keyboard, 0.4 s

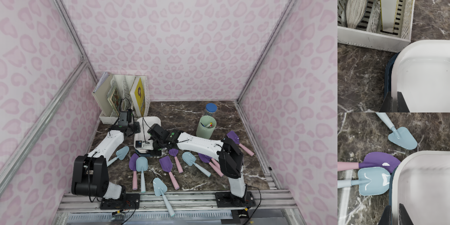R -114 763 349, -61 79 7, -7 -15 99, 7. L -206 763 506, 10 78 62, 98 -18 7, 7. Camera 894, 1 77 64, 100 -1 0

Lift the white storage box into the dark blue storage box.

R> d1 f17 x7 L> f16 x7
